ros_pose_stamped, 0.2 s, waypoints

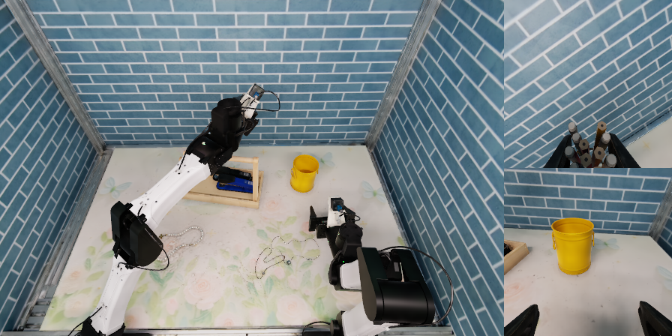R 362 -309 109, 98 5 -19, 6 -100 6, 93. L 564 -49 371, 97 -21 -9, -22 -83 -51, 33. Camera -123 -66 884, 65 -1 -76, -1 -100 0
right_pose: {position: {x: 0.3621, y: -0.3087, z: 0.1089}, orientation: {x: 0.770, y: 0.043, z: 0.636, w: 0.004}}
right_gripper: {position: 0.0926}
left_pose: {position: {x: 0.5639, y: -0.0494, z: 0.3712}, orientation: {x: -0.686, y: 0.269, z: -0.667, w: 0.110}}
left_gripper: {position: 0.0334}

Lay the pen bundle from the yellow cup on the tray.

right_pose: {position: {x: 0.3621, y: -0.3087, z: 0.1091}, orientation: {x: 0.770, y: 0.043, z: 0.636, w: 0.004}}
left_pose: {position: {x: 0.5442, y: 0.0482, z: 0.3829}, orientation: {x: -0.747, y: 0.245, z: -0.577, w: 0.221}}
left_gripper: {position: 0.0000}
